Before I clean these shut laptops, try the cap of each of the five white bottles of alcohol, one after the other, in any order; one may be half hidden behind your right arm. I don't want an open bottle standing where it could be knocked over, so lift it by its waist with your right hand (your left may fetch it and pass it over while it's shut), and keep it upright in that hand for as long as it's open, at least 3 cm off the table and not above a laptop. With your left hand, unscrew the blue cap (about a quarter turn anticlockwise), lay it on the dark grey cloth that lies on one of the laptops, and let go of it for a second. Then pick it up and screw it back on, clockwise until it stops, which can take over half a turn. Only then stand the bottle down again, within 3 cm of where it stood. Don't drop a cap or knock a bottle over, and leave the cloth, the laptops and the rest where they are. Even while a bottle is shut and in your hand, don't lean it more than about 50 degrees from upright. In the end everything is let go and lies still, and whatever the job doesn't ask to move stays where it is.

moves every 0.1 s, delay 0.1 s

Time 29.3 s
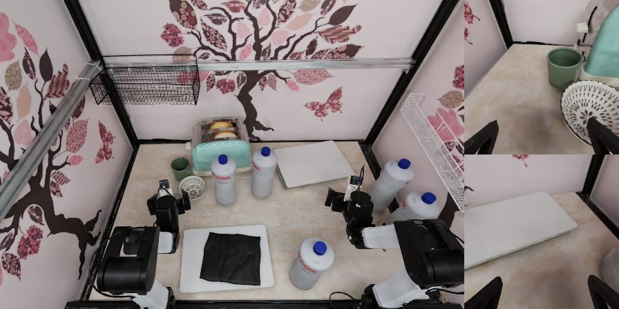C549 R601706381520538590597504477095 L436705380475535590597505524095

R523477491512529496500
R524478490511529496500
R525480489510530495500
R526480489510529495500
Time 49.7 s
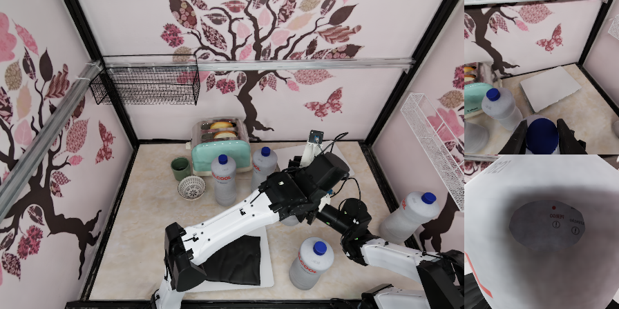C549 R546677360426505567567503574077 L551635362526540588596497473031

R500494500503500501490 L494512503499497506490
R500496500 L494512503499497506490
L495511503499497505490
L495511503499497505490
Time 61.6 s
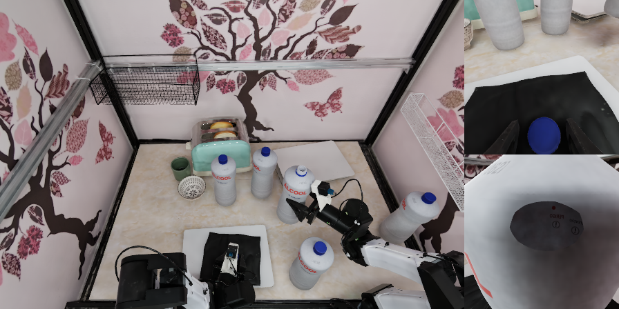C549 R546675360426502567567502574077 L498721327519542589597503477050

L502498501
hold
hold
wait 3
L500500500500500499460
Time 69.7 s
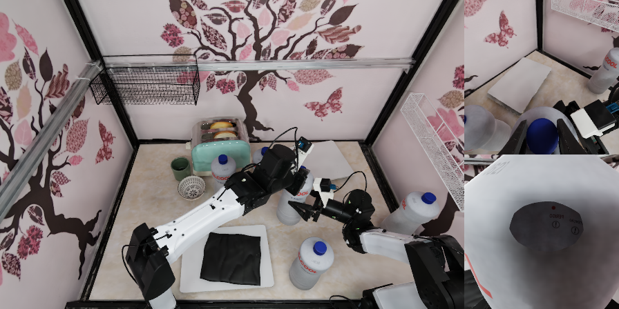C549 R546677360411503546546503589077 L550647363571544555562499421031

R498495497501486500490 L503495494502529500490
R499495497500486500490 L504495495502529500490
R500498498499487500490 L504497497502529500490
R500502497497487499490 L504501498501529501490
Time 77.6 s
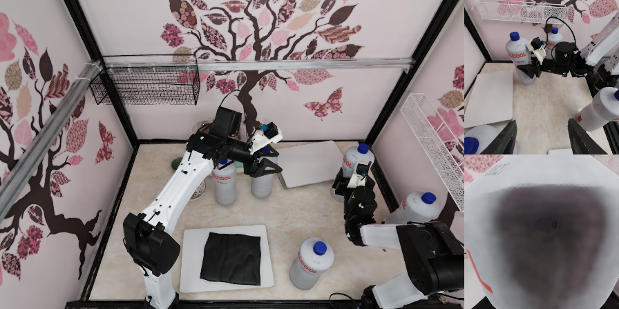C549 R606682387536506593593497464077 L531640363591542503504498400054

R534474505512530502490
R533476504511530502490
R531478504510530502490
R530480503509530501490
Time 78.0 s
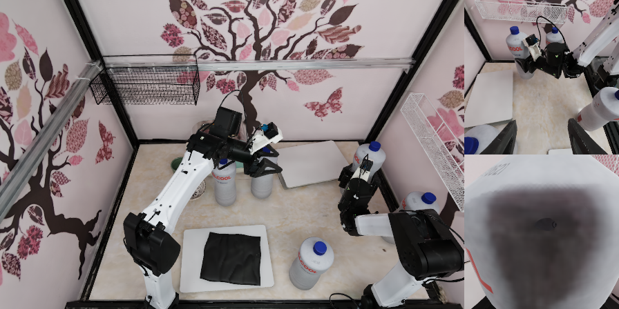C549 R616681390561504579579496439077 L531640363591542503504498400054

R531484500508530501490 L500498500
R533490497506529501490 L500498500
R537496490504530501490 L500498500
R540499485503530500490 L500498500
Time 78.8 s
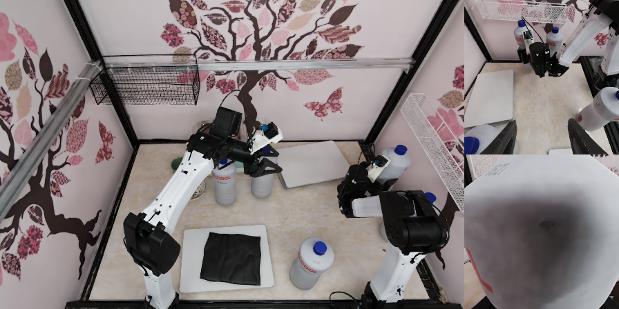C549 R638685384593502537537494407077 L531640363591542503504499400054

R512509492505511500490
R508511495505507500490
R504512497504505500490
R501510499504503500490
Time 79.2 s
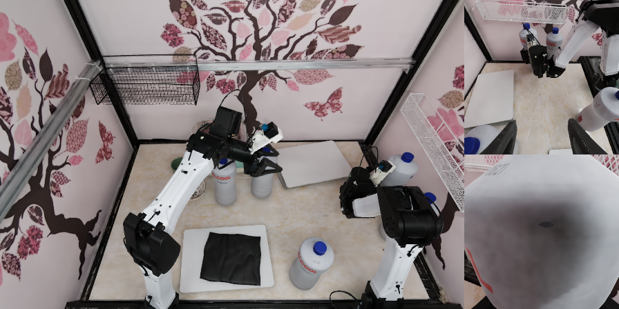C549 R642690382596502529530494405077 L531640363591542503504499400054

R501508499504502500490
R501507499504502500490
R500505499504502500490
R500505498503502500490
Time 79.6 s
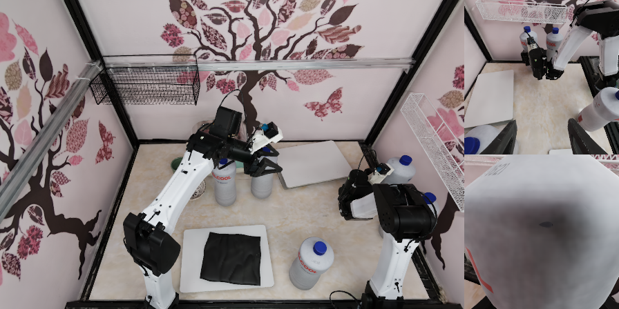C549 R642693382596501529529496404077 L531640363591542503504499400054

R500506498
R500508498
R500508498
R500506499
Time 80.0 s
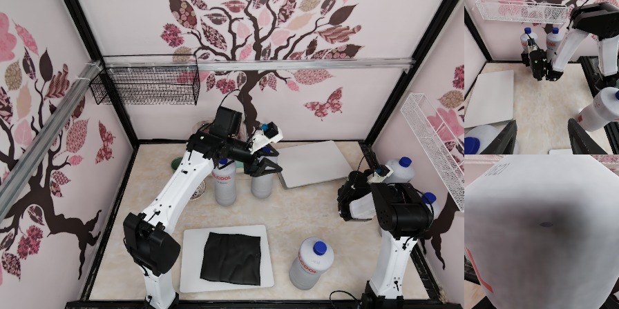C549 R642694382596501528528497404077 L531640363591542503504499400054

R500503498
R500503499
R500503499
R500503499
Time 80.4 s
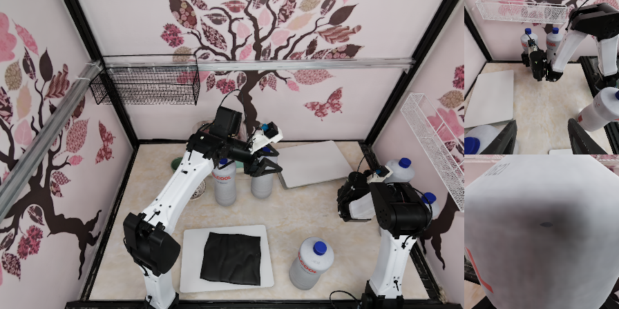C549 R642694382596501528528498404077 L531640363591542503504499400054

R500503499
R500502499
R500502500
R499502500
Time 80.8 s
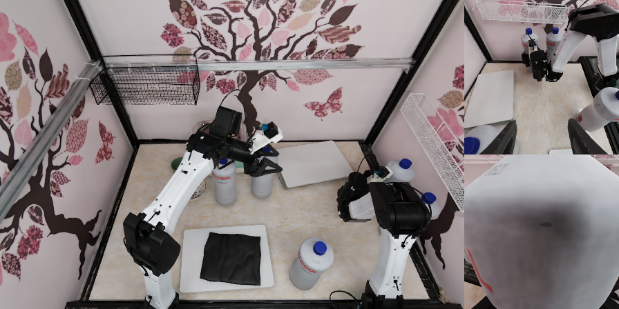C549 R642695382596500527527499404077 L531640363591542503504499400054

R500502500
R500502500
hold
R499502500
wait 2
R500502500499500500519
R500502500499500500519
R500502500499500500517
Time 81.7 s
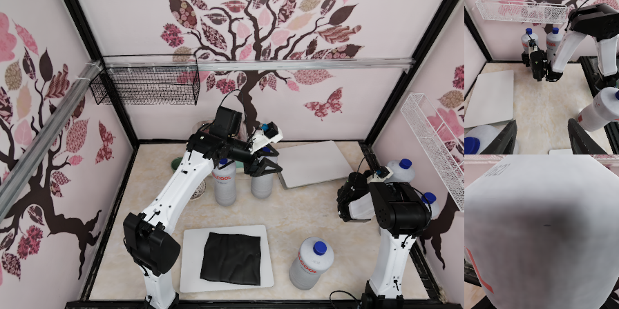C549 R642694382596500527527502404093 L531640363591542503504499400054

R500505500496500500500
R500506499495500500500
R500506499495500500500
R500508500495499500500
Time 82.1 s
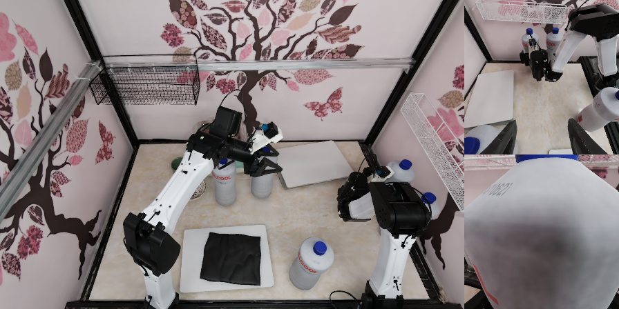C549 R642693382596500527527502404094 L531640363591542503504499400054

R500508500496499500500
R500508500497499500500
R499508500497499500500
R496508499497499501500
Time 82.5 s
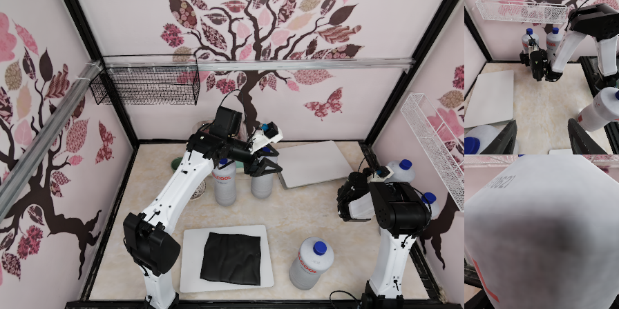C549 R642694382596500527527501404094 L531640363591542503504499400054

R492507498497498501500
R491506496497498501500
R488505495498497501500
R487502495499497501500
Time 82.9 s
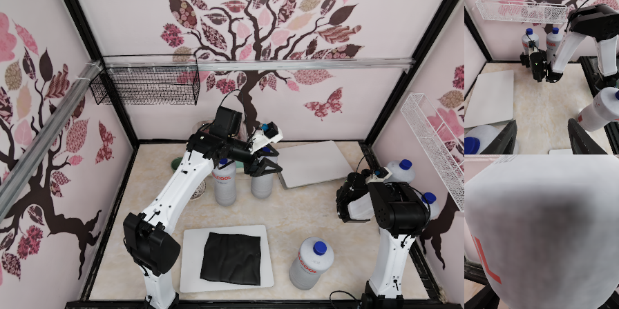C549 R640696381596501528528498404094 L531640363591542503504499400054

R488499494
R487496493501498502500
R485494492501497502500
R482494491501496503500
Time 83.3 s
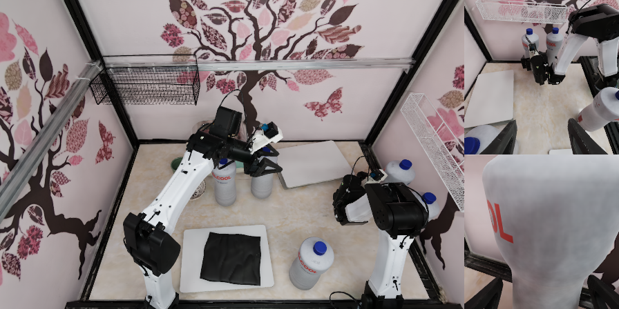C549 R636697380595503531531497405094 L531640363591542503504499400054

R480495489500495503500
R474497484499494504500
R470497480499492504500
R467497473498490505500
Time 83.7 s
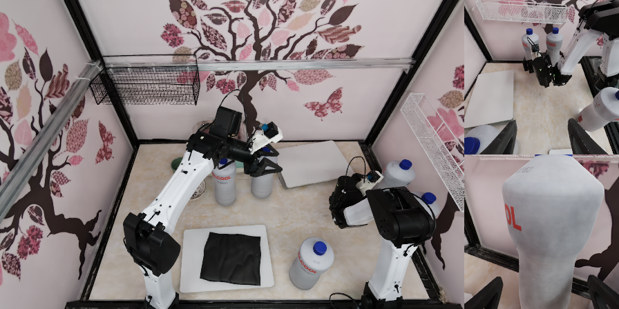C549 R628695377592506538538498408094 L531640363591542503504499400054

R469498468498488506500
R477499471498491505500
R483501468497490505500
R487504464495488506500
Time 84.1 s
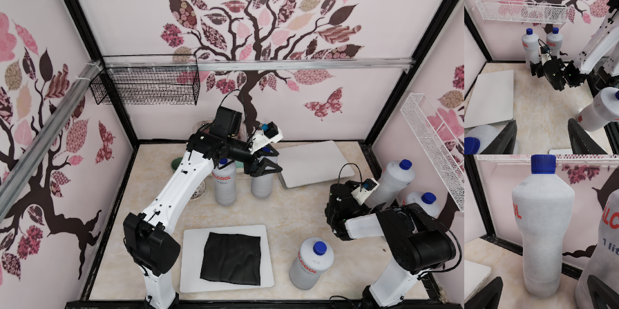C549 R619692368587510548548501412094 L531640363591542503504499400054

R490505465494489505500
R496504464495489506500
R501507464493488506500
R503511467492489505500
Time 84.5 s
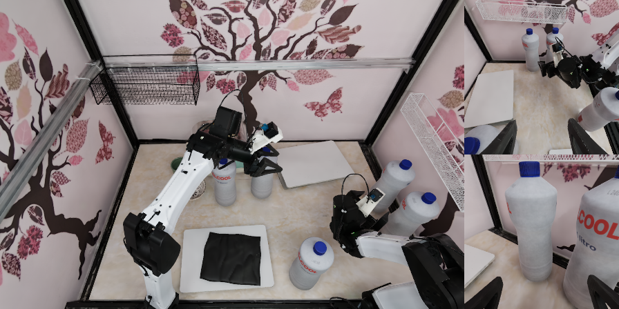C549 R618691356581516557557502418094 L531640363591542503504499400054

R506509468492489505500
R508511469490489505500
R514513466488488505500
R516514467487486504500
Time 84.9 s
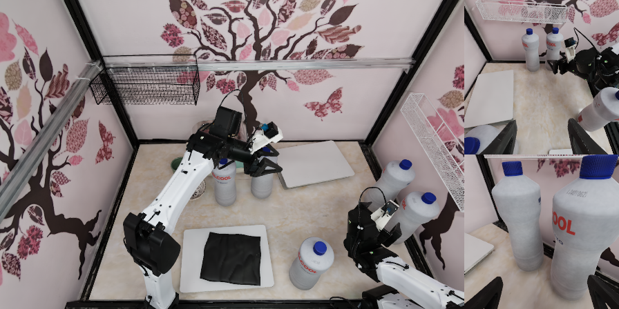C549 R622688346574521564564507423094 L531640363591542503504499400054

R516518472485484502500
R514522478483481501500
R509523486484479500500
R503523493485477500500
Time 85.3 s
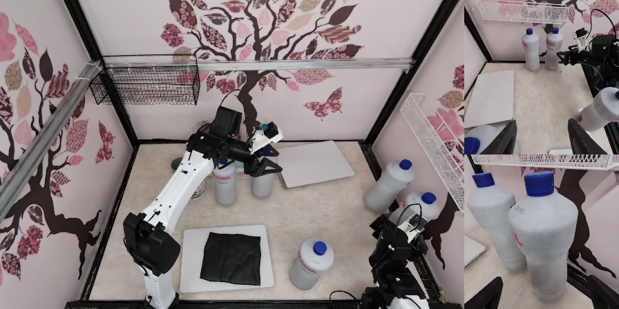C549 R632687335571524566567507426094 L531640363591542503504499400054

R496520500488475500500
R492516504492474500500
R490511507496473500500
R488506508499473499500
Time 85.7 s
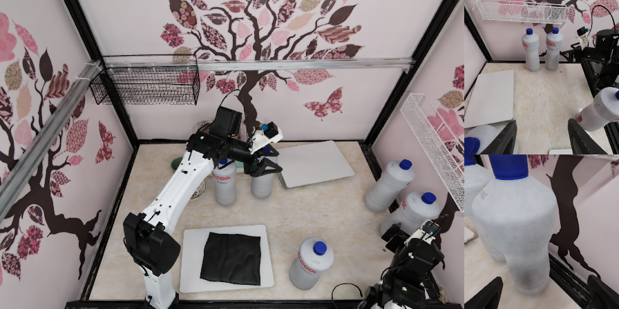C549 R638690330564530571574501433094 L531640363591542503504499400054

R487503510501474499500
R486501511502474498500
R488499510504474497500
R490495509507475495500
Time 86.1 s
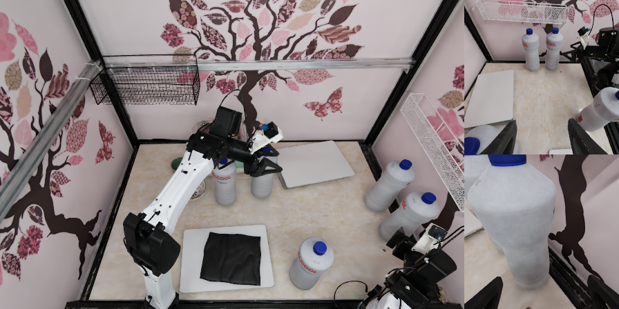C549 R639692329552532579583503444094 L531640363591542503504499400054

R491491507509475493500
R490488507510474492500
R491486506512473490500
R491485505512474490500
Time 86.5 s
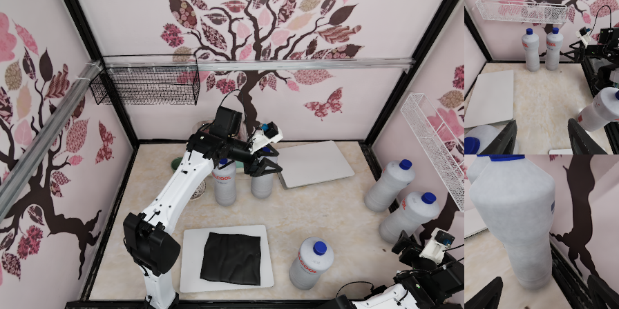C549 R641693328540527587590507456094 L531640363591542503504499400054

R489485505511476489500
R488483504511478488500
R491483502512479487500
R494484499512480488500
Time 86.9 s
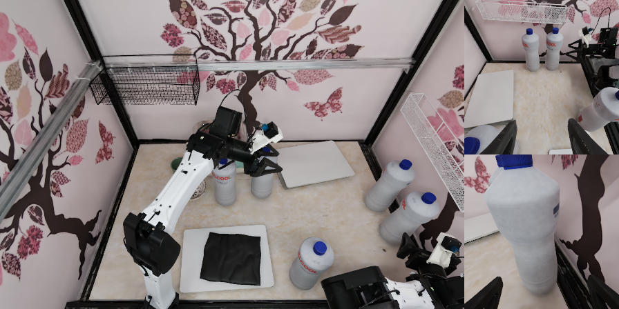C549 R641692327526518595596508472094 L531640363591542503504499400054

R494486499510483489500
R492483501508486489500
R491481502506489488500
R493485502504492490500
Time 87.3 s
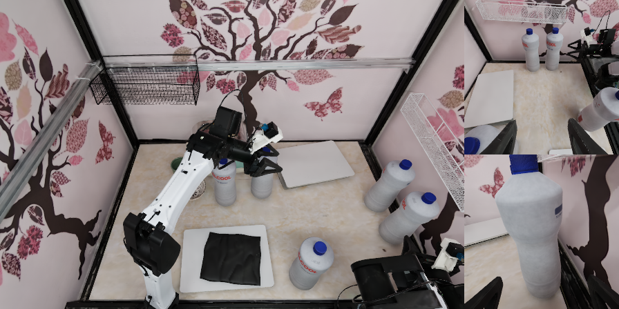C549 R641692327517511598598507482094 L531640363591542503504499400054

R494490501503494494500
R495492501502496496500
R497494500502497497500
R498496500
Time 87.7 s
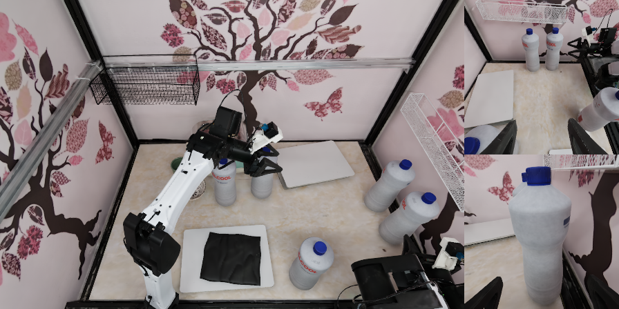C549 R640689327513508599599503486094 L531640363591542503504499400054

R499498500
hold
hold
R500502500
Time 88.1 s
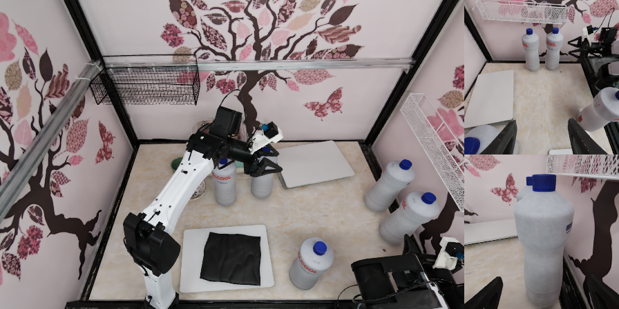C549 R640688327512507599599500488094 L531640363591542503504499400054

R500502500
R500502500
R500502500
R500502500
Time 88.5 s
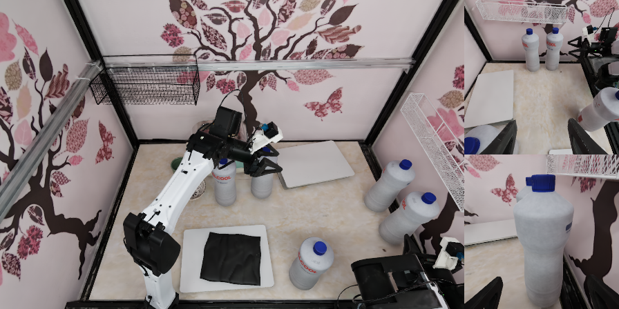C549 R640688327512507599599501488094 L531640363591542503504499400054

R500502500
R500502500
R502507509498500501500
R503512519497499501500
R504514523496499500500
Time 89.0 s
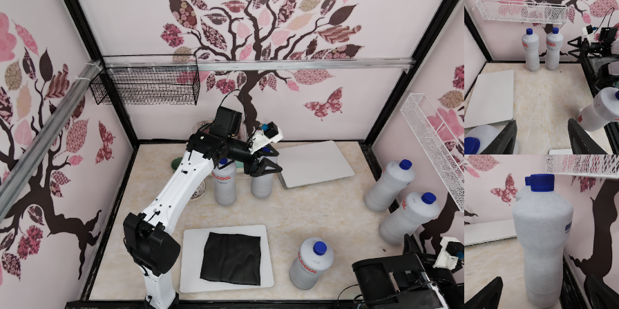C549 R640690329510508599599502490094 L531640363591542503504499400054

R507511521497501499500
R509504517498504495500
R509501516499504494500
R508500515500504495500
